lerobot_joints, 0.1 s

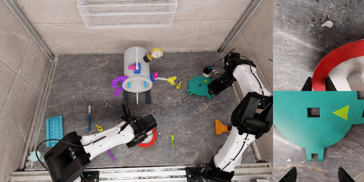R joints -15 125 104 -66 0 -48, 420 -424 65, 5 0 -100, 53 -85 3, 63. L joints -57 105 67 -52 -1 -85, 171 31 29, 0 0 -100, 46 -89 0, 18. Camera 33 30 838, 45 -2 -89, -4 -100 0
{"right_j1.pos": -15.3, "right_j2.pos": 124.8, "right_j3.pos": 103.9, "right_j4.pos": -65.8, "right_j5.pos": 0.1, "right_j6.pos": -47.9, "right_grip.pos": 68, "left_j1.pos": -57.0, "left_j2.pos": 104.8, "left_j3.pos": 66.6, "left_j4.pos": -51.8, "left_j5.pos": -0.6, "left_j6.pos": -85.4, "left_grip.pos": 19}

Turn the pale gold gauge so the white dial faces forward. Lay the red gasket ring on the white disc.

{"right_j1.pos": -15.5, "right_j2.pos": 125.1, "right_j3.pos": 103.6, "right_j4.pos": -67.2, "right_j5.pos": 0.2, "right_j6.pos": -48.5, "right_grip.pos": 69, "left_j1.pos": -57.0, "left_j2.pos": 104.8, "left_j3.pos": 66.6, "left_j4.pos": -51.8, "left_j5.pos": -0.6, "left_j6.pos": -85.4, "left_grip.pos": 5}
